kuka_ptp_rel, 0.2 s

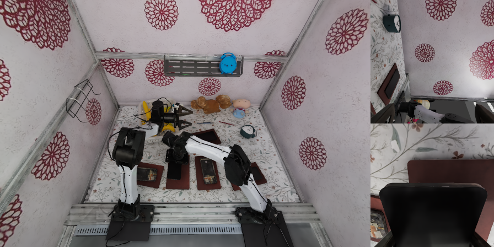R joints 57 130 113 -63 -5 60, 249 111 68, 4 18 -98, -2 -98 -18, 73. L joints -13 118 77 37 76 -88, 428 37 237, 0 -100 -1, 3 -1 100, 92. Camera -135 67 876, 64 -1 -77, 1 -100 2

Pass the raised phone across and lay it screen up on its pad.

R: PTP_REL {A1 0.23, A2 1.72, A3 1.75, A4 -1.30, A5 0.50, A6 -0.27}
R: GRIP(31.9)
L: GRIP(91.8)
